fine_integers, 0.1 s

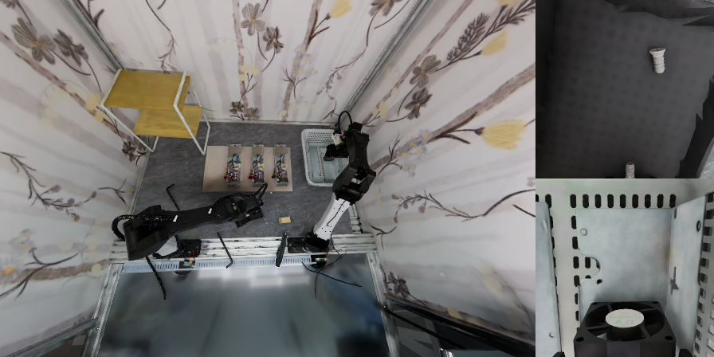R 475 -485 70, 24 1 -97, 1 -100 0, 61. L 136 13 29, 7 -12 -99, -88 -48 0, 21. Camera -5 -37 856, 38 -9 -92, -2 -100 8
47508,-48529,6961,-31141,-112,-3794,6109,13591,1283,2879,26362,-15656,1876,2102

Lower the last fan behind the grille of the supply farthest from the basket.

47425,-48580,6598,-31183,-127,-3779,6056,13597,1269,2892,26359,-15654,1882,1952
